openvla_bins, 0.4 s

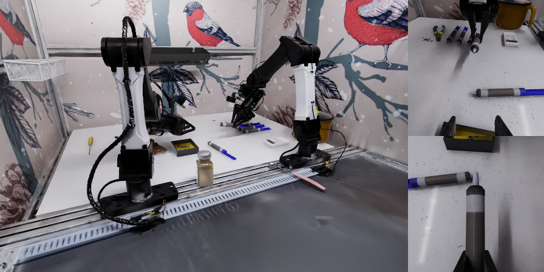R 141 -56 998, -60 80 -1, -44 -33 84, 18. L -60 -36 880, 80 14 58, 52 29 -80, 40. Camera 390, 0 -93 -37

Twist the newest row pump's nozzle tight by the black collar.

170 124 148 134 138 119 0 128 128 128 102 125 109 109
